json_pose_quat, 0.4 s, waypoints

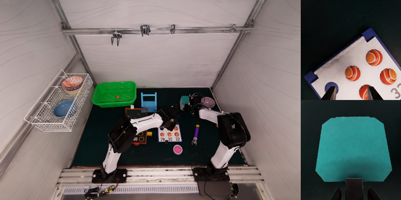R 461 -256 88, 71 -9 -70, -12 -99 0, 35. L 302 -78 89, 36 -27 -90, -60 -80 0, 39. Camera -129 57 874, 65 0 -76, -1 -100 -1
{"right": {"position": [0.461, -0.256, 0.088], "rotation": [0.024, 0.921, -0.057, 0.385], "gripper": 0.035}, "left": {"position": [0.302, -0.078, 0.089], "rotation": [0.072, 0.924, -0.307, 0.216], "gripper": 0.039}}

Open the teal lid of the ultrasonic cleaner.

{"right": {"position": [0.460, -0.256, 0.088], "rotation": [0.022, 0.923, -0.057, 0.381], "gripper": 0.027}, "left": {"rotation": [0.072, 0.924, -0.307, 0.215]}}
